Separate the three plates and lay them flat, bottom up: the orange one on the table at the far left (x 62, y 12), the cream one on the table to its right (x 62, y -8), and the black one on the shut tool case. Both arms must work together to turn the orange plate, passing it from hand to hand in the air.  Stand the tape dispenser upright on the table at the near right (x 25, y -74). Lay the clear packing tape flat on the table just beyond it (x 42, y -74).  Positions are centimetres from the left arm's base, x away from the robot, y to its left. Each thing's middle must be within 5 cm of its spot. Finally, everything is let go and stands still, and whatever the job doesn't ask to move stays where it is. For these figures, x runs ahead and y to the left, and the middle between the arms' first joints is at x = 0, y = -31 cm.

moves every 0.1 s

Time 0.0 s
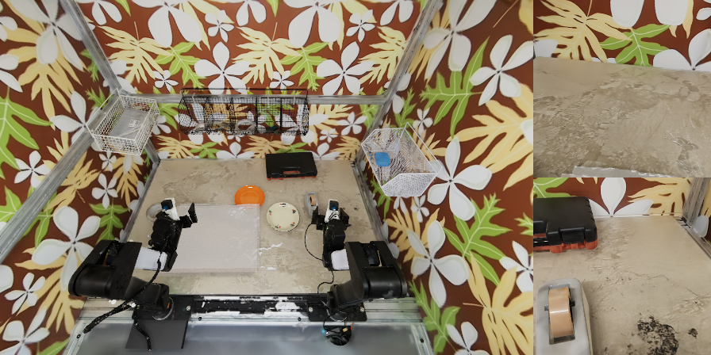C551 R565699370517523596599493485095 L408695370493517598600495508095

R498499501496499501489 L496500499497499500460
R497499502493498501489 L491500498494499499460
R492495504485497502494 L480499496487497498478
R489493507478495503500 L472498496481496497500
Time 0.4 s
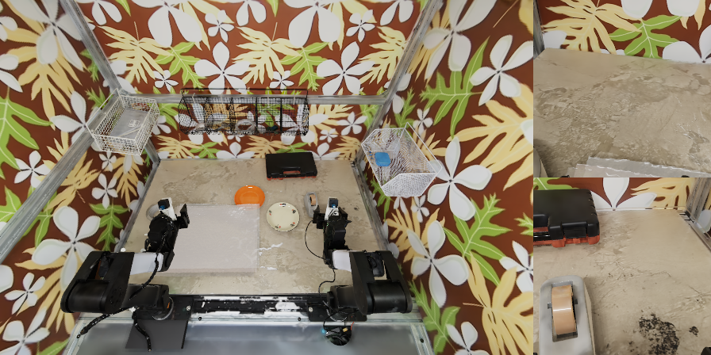C551 R564697371515529594599492487085 L404694369489523597599496512055

R485498506468493504500 L467502494473496496500
R482509501459492505500 L466513490465496494500
R480521494452491505500 L465524484459497493500
R479525488449491505500 L466528480456497492500
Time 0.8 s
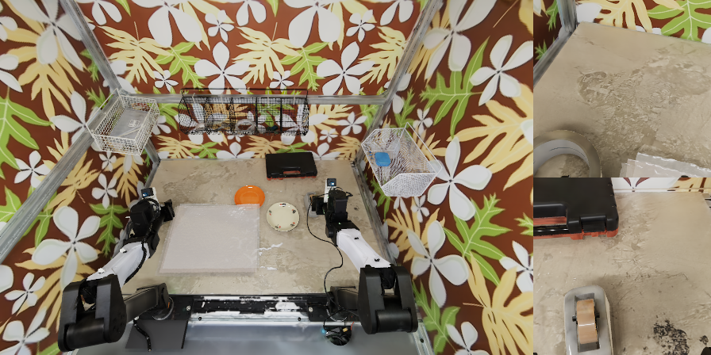C551 R560689378507554584600493496085 L389690370482546587597496522054

R479527484450491505500 L467526477457498491500
R480525481453492505500 L469523476458498491500
R484520478462494504500 L472521474461498491500
R487515478470495503500 L475516475464498492500
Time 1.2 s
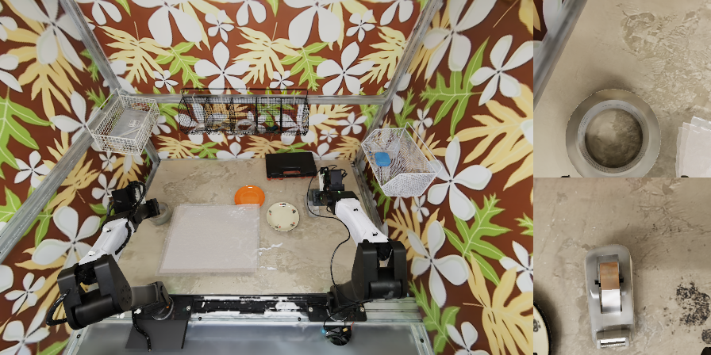C551 R556692379499582557600498504085 L376693367481576563595498530054

R492512479480496502500 L483512477471499493500
R494509483487497501500 L489509480478500494500
R496506488492498501500 L497506483485501496500
R496502493496499501500 L501503488491501498500
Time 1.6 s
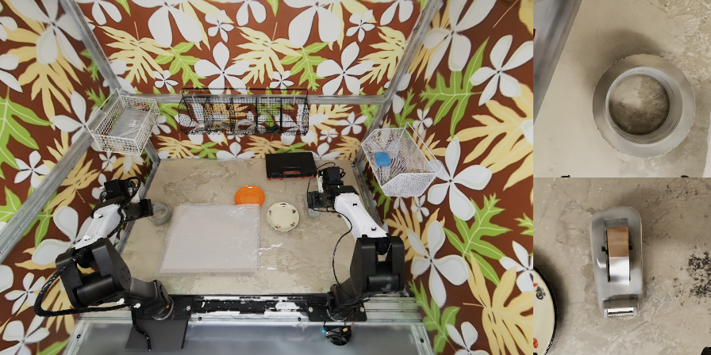C551 R555694374497588547600500506085 L372696362485588545595500532054

R497500497 L502499493495502499500
R497499499 L500497497
R497498500 L499495499
R498499500 L499495501
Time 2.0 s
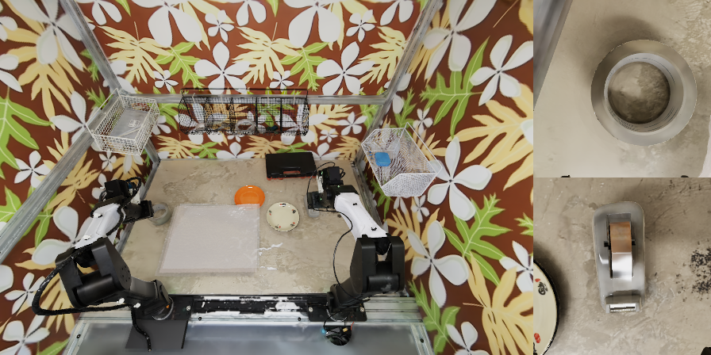C551 R554694374496589546600501507085 L372696361486589543595500531054

L499496501
L499498500
hold
hold
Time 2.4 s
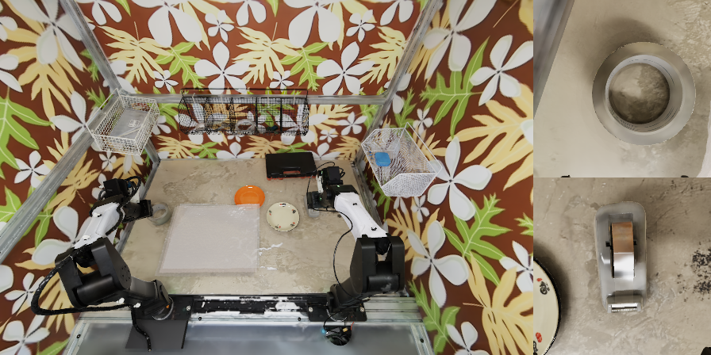C551 R554694374496589545600501507085 L372696361486589542595500531054

hold
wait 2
R499505508 L496506504500499499500
R499510516501499500500 L493513508498499499500
R498521531 L486527515495499498500
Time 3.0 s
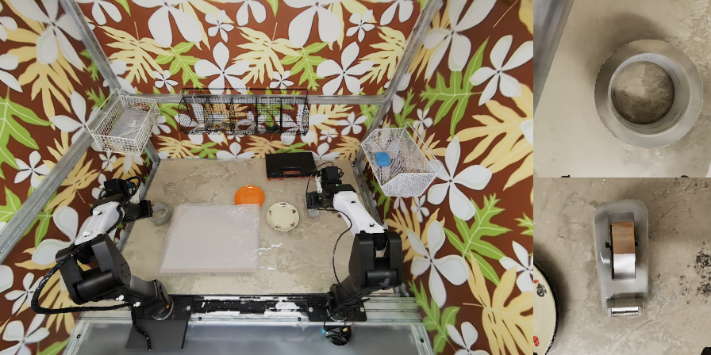C551 R554697375496590543600501507085 L371699362487591539595500531054

R498527543503498500500 L481536521493499498500
R498531545504498500500 L478540524494499498500
R499533541505498500500 L479539524495499499500
R500532530506499500500 L484533520
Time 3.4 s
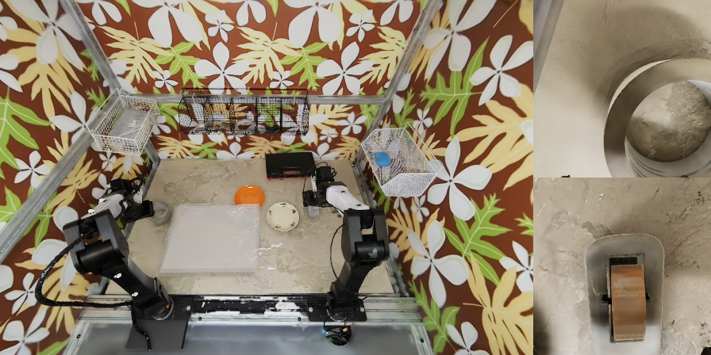C551 R553711385496591541600501509085 L365713367491595530594499533054

R500532525506499500500 L489528518
R501525519506499500500 L493520512
R501523512504500500500 L494516510502500502500
R502514506 L496510506
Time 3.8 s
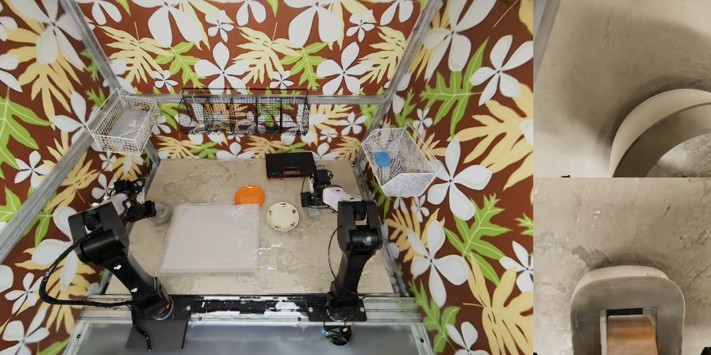C551 R552719390495590543600501509085 L363720371491595530594499533054

R502507504 L498507502
R502503502 L499503501
R503503500 L499503500
R503504499 L500503499
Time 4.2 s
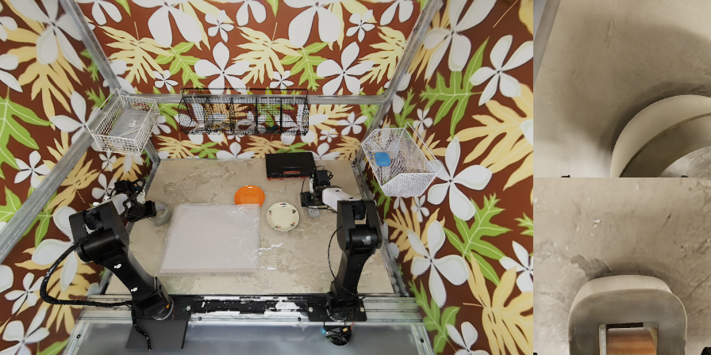C551 R552720391495589545600501509085 L363720372490595531595499533054

R503504498 L500503499
R502502499 L500503499
L501503498
L502504497
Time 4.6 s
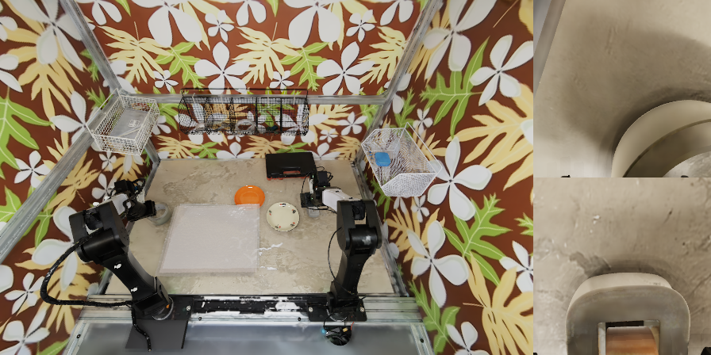C551 R552720391495589545600501509085 L363720372490594532595499533054

L502504497
L502503497
hold
hold
hold
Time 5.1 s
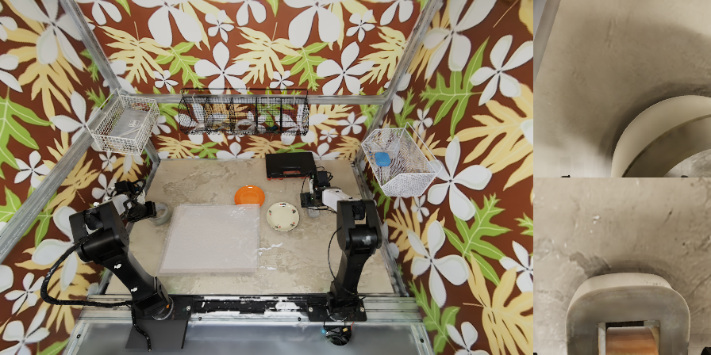C551 R552720391495589545600501509085 L363721372490594531594499533054

R500500500499500500460 L501500500499500500460
R500500500499500500460 L501500500499500500460
R500500500499500500460 L500500500500500500465
R499501500499499500460 L500500499500500499481
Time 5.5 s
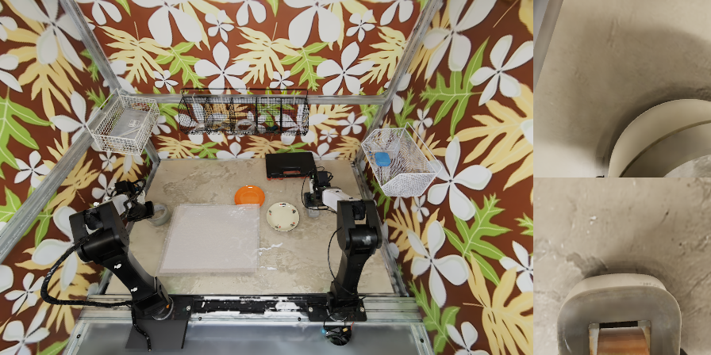C551 R553720391496589546600500509054 L363721372489595531594500533019

R499500500499499500460 L500500500500500499482
R499500500499499500460 L501500500500500499482
hold
hold
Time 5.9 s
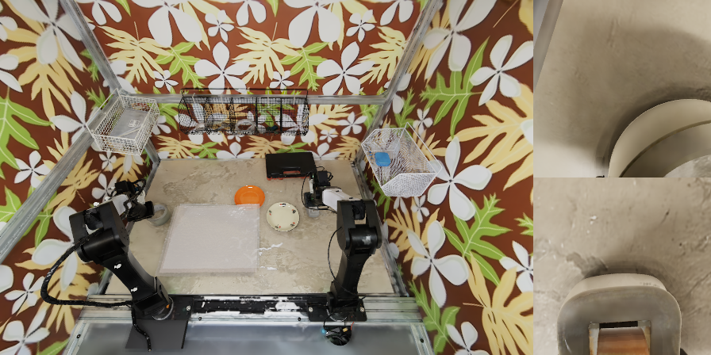C551 R553720391496589545600500509054 L363721372489595531594500533019

hold
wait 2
R500495499 L501494500
R500490499 L502488500
R502477497 L504474500
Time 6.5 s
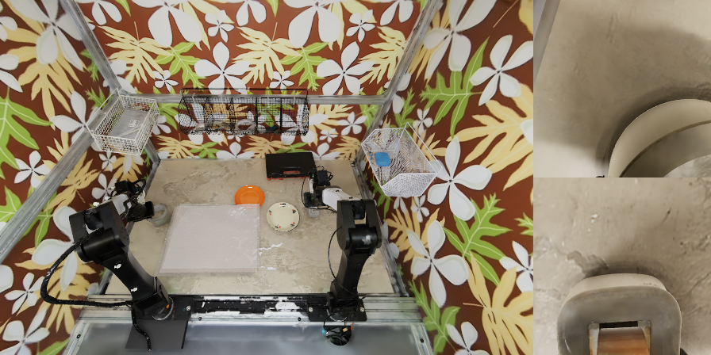C551 R553720391495590544599500510054 L363721371490595529594500533019

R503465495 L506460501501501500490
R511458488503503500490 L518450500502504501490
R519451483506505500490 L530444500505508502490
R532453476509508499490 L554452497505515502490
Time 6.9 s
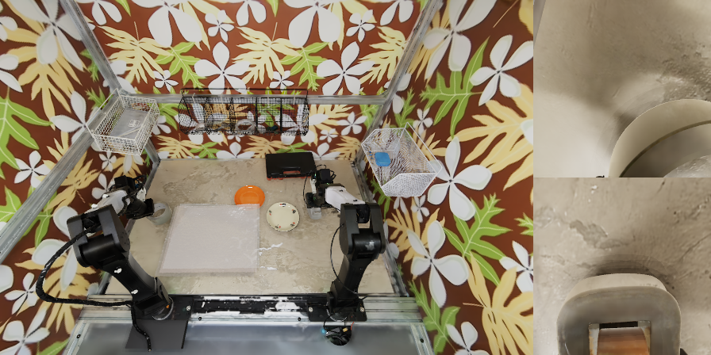C551 R555715385495592540600502509054 L369711369492596528596500528017

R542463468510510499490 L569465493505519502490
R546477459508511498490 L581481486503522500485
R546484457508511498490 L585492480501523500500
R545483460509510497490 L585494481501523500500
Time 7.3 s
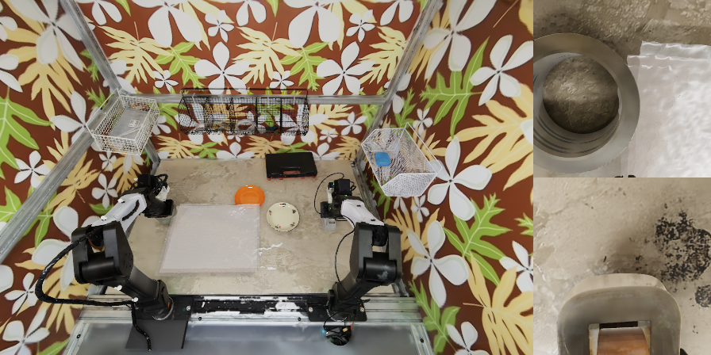C551 R569712369500592539600501497054 L396706366500595530600499502000

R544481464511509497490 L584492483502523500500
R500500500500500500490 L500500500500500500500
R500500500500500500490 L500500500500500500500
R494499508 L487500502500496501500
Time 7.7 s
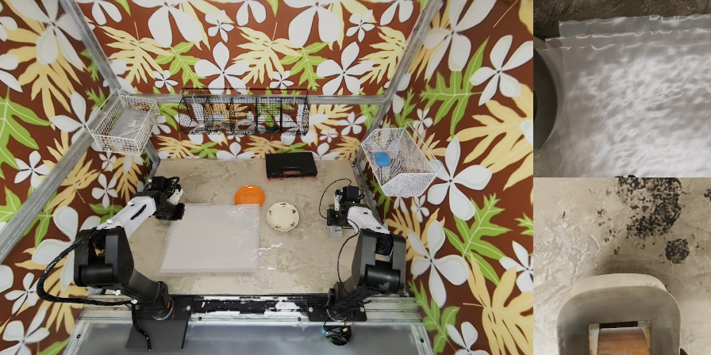C551 R573715362500594535600502494054 L405707363504596528600498493000

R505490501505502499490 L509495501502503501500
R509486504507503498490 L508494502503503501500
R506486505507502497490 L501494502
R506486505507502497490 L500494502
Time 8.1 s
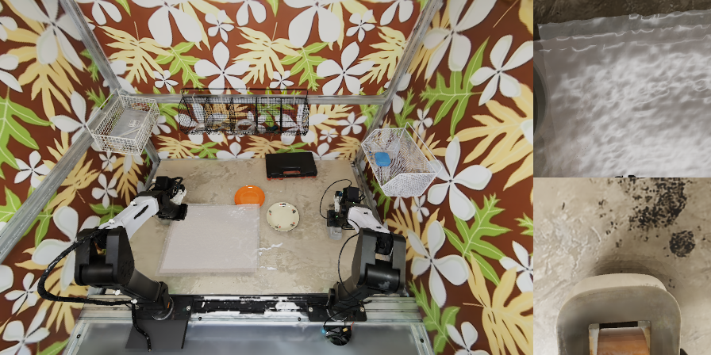C551 R573715361499594535600503493054 L408708363505596528599498490000

R506486505507502497490 L499494502
R505487506506502497490 L499494502
R505491506505502498490 L499494501
R503496505503501499490 L500495501
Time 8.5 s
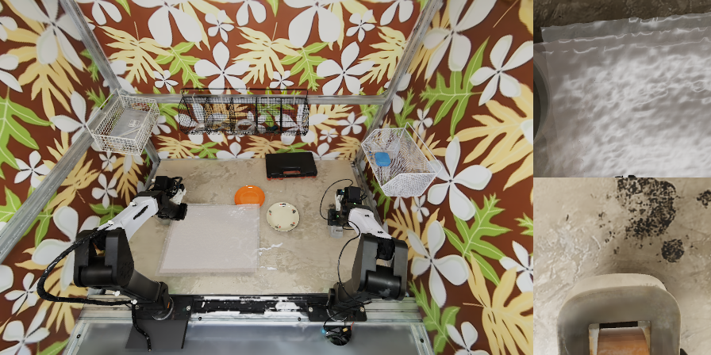C551 R574712362501592539600502493054 L408706364505596529599498490000

R502499503 L500498501
hold
hold
hold
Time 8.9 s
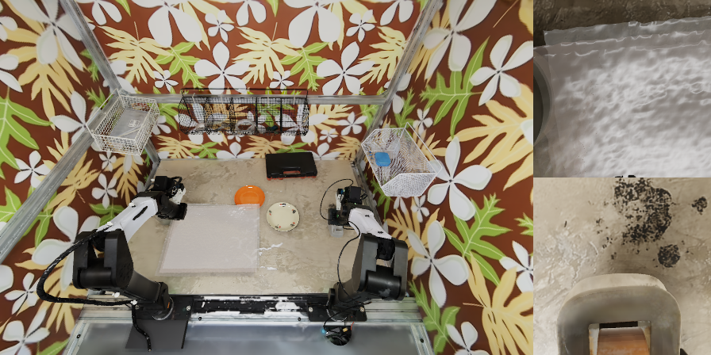C551 R574712363501592540600502493054 L408706364504595530599499489000

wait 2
R505499497501502499490 L494498500500498500540
R509497494503503499490 L489496501501496500540
R520493486507506497490 L476490502504492500539
R528489481510507496490 L464484502507488500515
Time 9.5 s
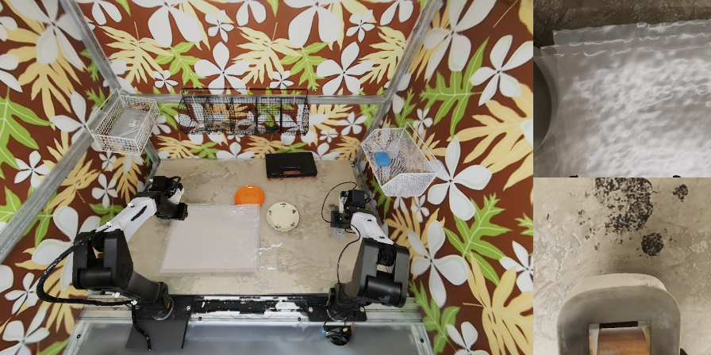C551 R578712359504590543599501487054 L405705364503595532600499493050

R534488477512508495490 L451477503510484501507
R536489478513507495490 L447475504511482501500
R531496481510504496490 L450477504510483501500
R525502485508501497490 L453478505510484501500
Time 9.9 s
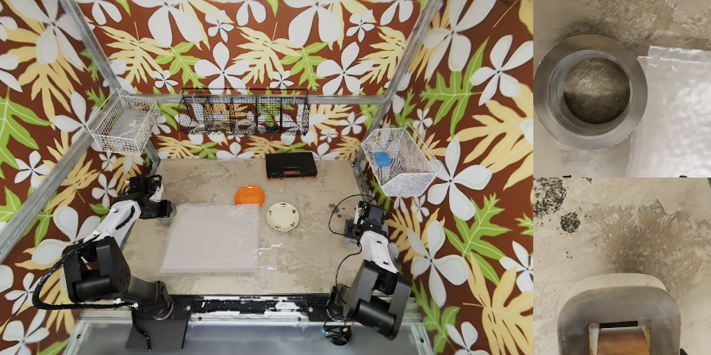C551 R590710348515585550596498473054 L389699364495592540599500512053

R516508491505497498490 L464480506508488501500
R510511494503495499490 L472480507508491501500
R504510497502494500490 L483482508507495500500
R500510499501494501490 L489485508506496500500
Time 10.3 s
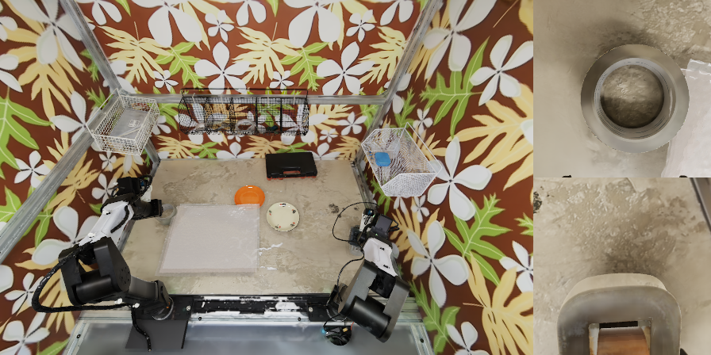C551 R595714344516585550596498472054 L381698364491590542598501519053

R497510500500495502490 L494486508505498500500
R495511500499495503490 L495486508505498500500
R494510500499496503490 L495487508505498500500
R495508501499496502490 L495487508505498500500
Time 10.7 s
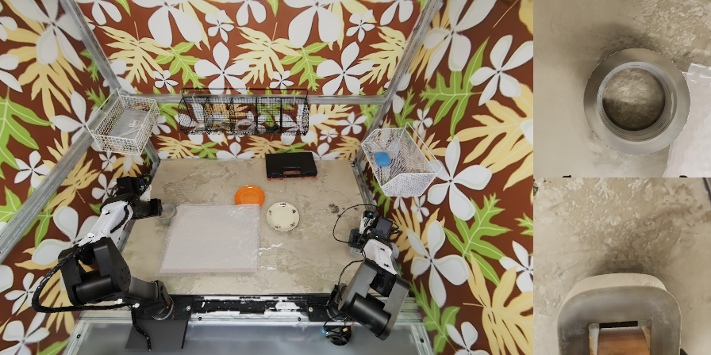C551 R594716342515586549596499473054 L381696364490590543598501520053

R495506502499496502490 L496489506504498500500
R496504503500497501490 L497493504503498499500
R497503503500497501490 L499497502
R497503503500497501490
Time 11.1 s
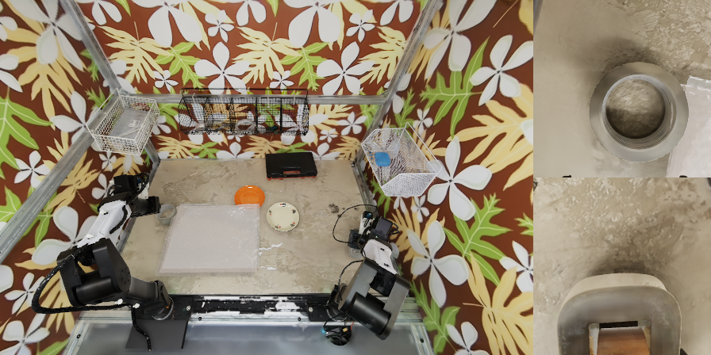C551 R594717342514586549596499474054 L380694366490588546598500521053

R497503503500497501490
R497503503500497501490
R497501503
R498500502
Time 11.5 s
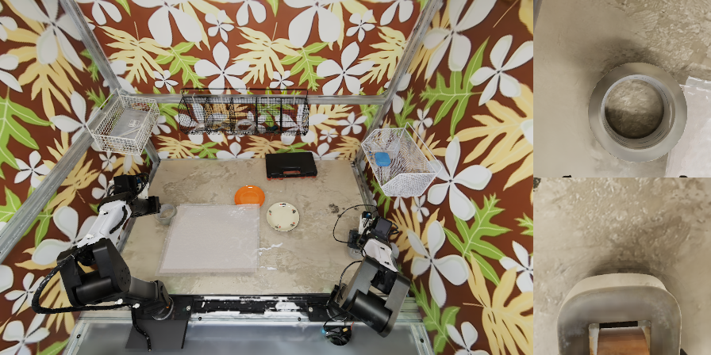C551 R594718343513586549597500475054 L380694366490588546598500522053

R499499502
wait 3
L497508502498500500500
L494515504496500500500
L486532508492500499500
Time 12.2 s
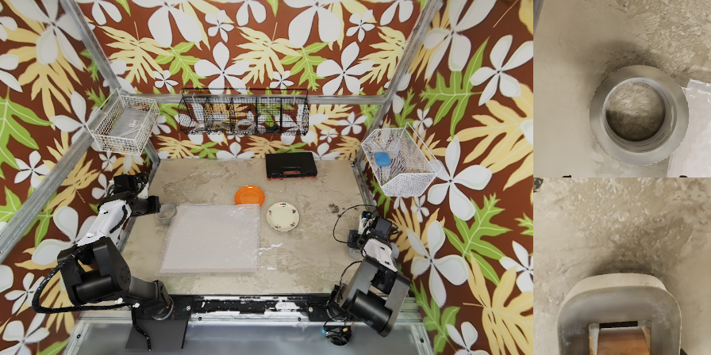C551 R593718343512586549597500476054 L379695367490589545597500522053

L481547511488499498500
L480554512488499498500
L482553512489500499500
L487544511493501500500
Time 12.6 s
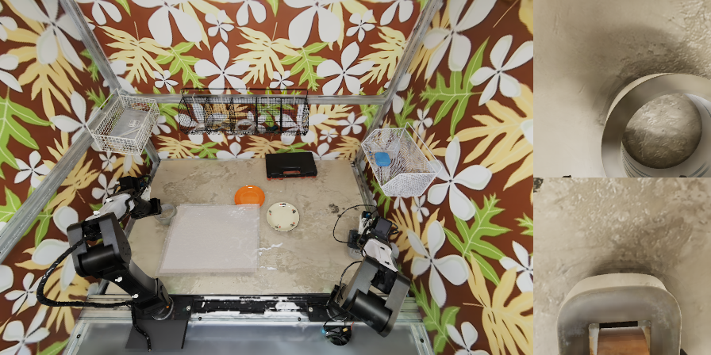C551 R593718343512586549597500476054 L374711370493594534597498525053

L490538511496502501500
L494530507497502502500
L495524504498502502500
L497517501498502502500
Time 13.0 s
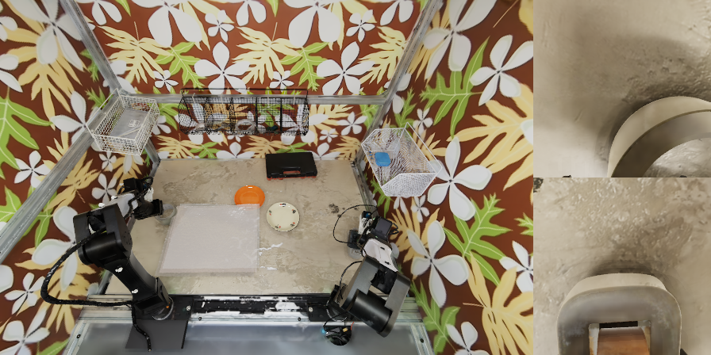C551 R593718343512586549597500476054 L372718374493594534597499525053

L499513498497502501500
L500512495496502501500
L501513493495501500500
L501513493495501500500
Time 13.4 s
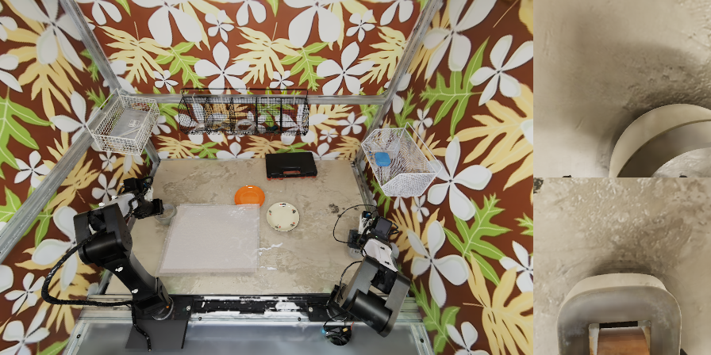C551 R594718343512586549597500476054 L371718375492594535597499525053

L501513493495501500500
L501511494496501500500
L501507495497501501500
L501504496
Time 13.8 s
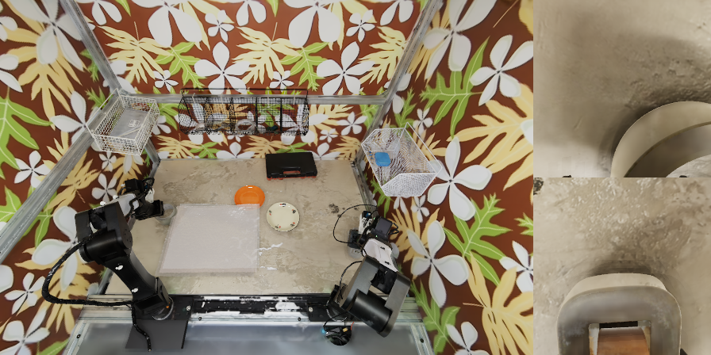C551 R594718343512586549597500476054 L371720374492594532597500524053

L501503496
L502503497
L502503497
L502503497
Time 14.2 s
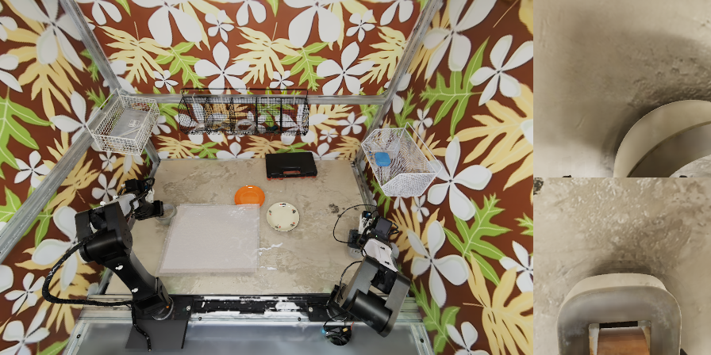C551 R594718343512586549597500476054 L371721373492594532597500524053

L502502497
L501501498
hold
hold
hold
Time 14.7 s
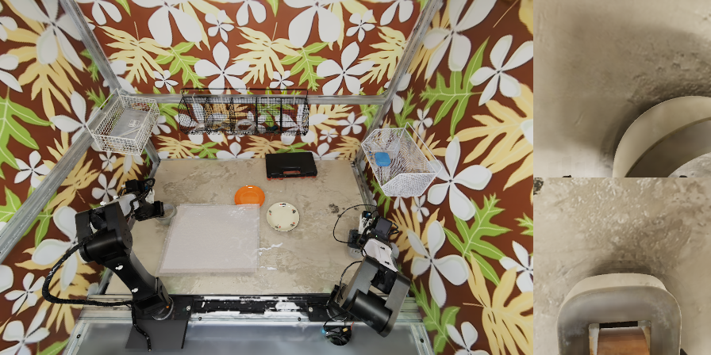C551 R594718343512586549597500476054 L371721373492595531597500524053

R500502499499500501490 L500500500500500499460
R500503499498499501490 L500500500500500499460
R500506499497498502490 L501500500500500499466
R499508499495498502490 L501500500500500500482
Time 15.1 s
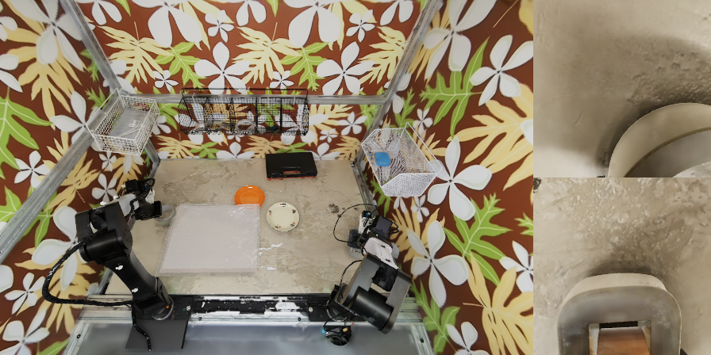C551 R594718343511587548597500476054 L371721373492595531597500524018

R499508498496498502490 L500500500500500500482
R498507497496498502490 L500500500500500500482
R498505497497498502490
R499503497
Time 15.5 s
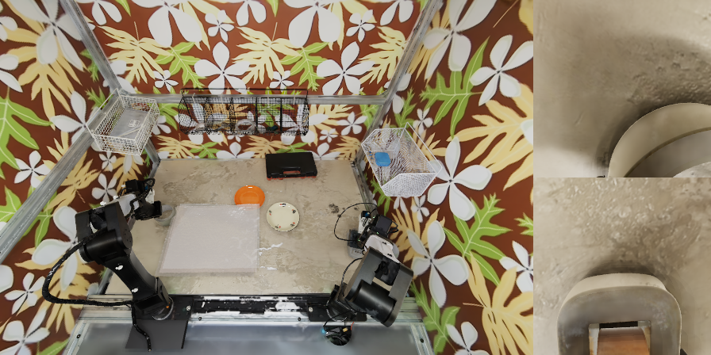C551 R594720343510589545597501478054 L371721373492595531597500524018

R499502497
R498502497
R497502497
R497502498
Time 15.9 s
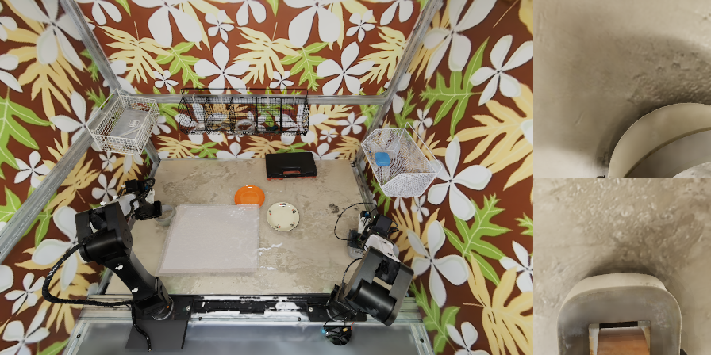C551 R594720343509589545598501479054 L371721373492595531597500524018

R498501498
R498501499
hold
hold
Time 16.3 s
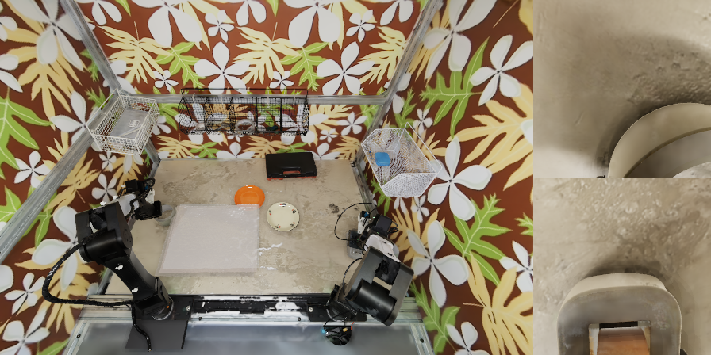C551 R593720343508589545598502479054 L371721373492595531597500524018

hold
R500501500 L501494500
R500502500 L501488500
R500502500 L504473499
R500503500 L506458499500501500490
R500503500 L520449498502505501490
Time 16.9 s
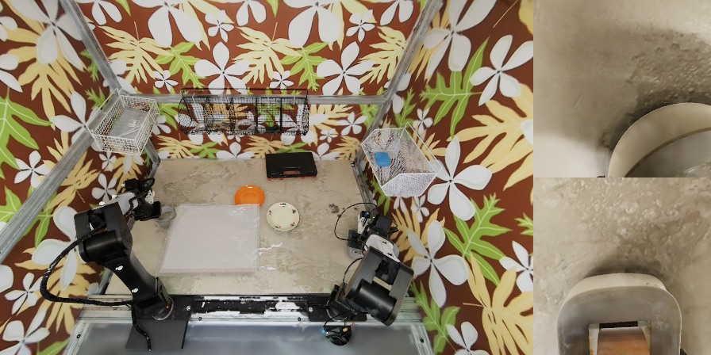C551 R593720343508589545598502479054 L373718370493596526597500524018

R500503500 L533443501505509501490
R500503499 L557453497506515501490
R500503500 L572467492505520500490
R500503500 L584480486504523500490
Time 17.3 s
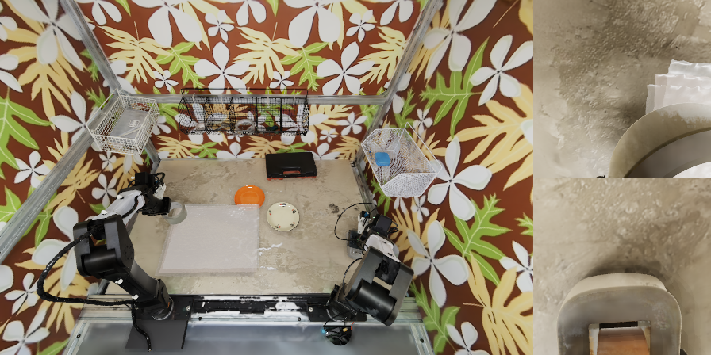C551 R593720343508589545598502479054 L391707369498596529600501506018

R500503500 L587488481502523499490
R500503500 L587489483503523499490
R500503500 L585488486504522499490
R500503500 L585487486505521499490
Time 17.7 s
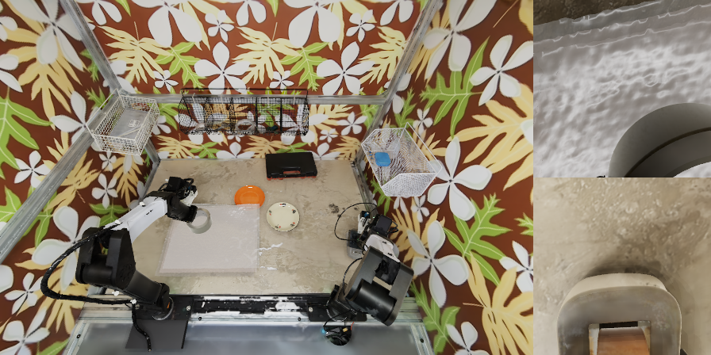C551 R593720343508589545598502479054 L421707362507596526597500474018

R500503499 L585487486505520498490
R500503500 L585488486505520498490
R500503499 L585487487505520497490
R500503500 L586487491505520497490
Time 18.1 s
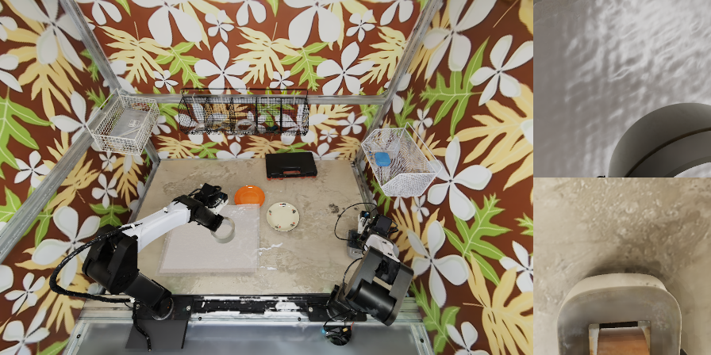C551 R593720343508589545598502479054 L450707354514596523585500447018

R500503500 L589487494504520497490
R500503500 L590488493504520497490
R500503500 L591488491503521496490
R500503500 L591488489503521496490
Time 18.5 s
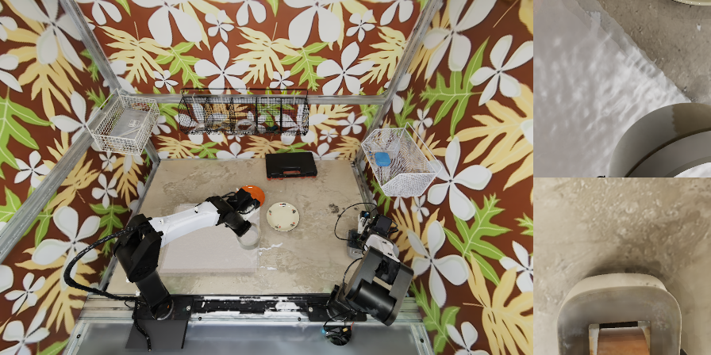C551 R593720343508589544598502479054 L479707349520596519568500427018

R500503500 L591488488502522496490
R500503500 L588490488502522496490
R500503499 L584493487502522496490
R500503500 L570502487501518496490
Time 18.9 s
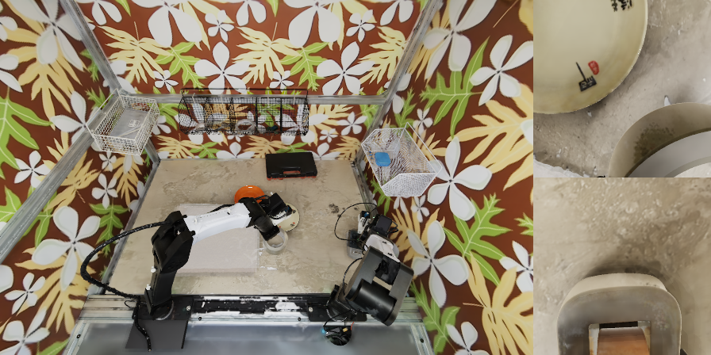C551 R593720343508589544598502479054 L507708346525595516549501413018

R500503500 L558509489501514496490
R500503500 L539518492500508497490
R500503500 L528523496500505497490
R500503500 L521519499501502496490
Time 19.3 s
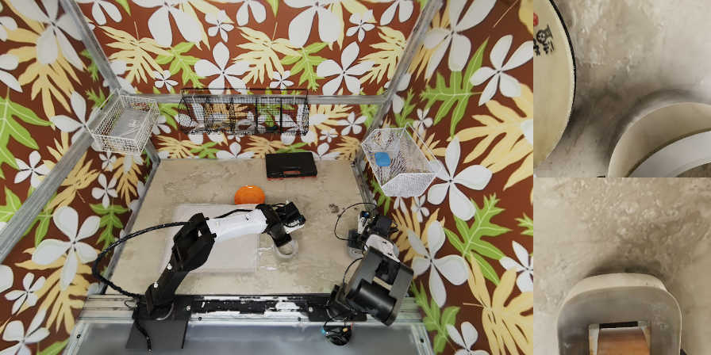C551 R593720343508589544598502479054 L516718342524597511542500409018

R500503500 L521514501502502494490
R500503500 L519505501502501493490
R500503500 L515502501502501494490
R500503500 L512500500501501495490
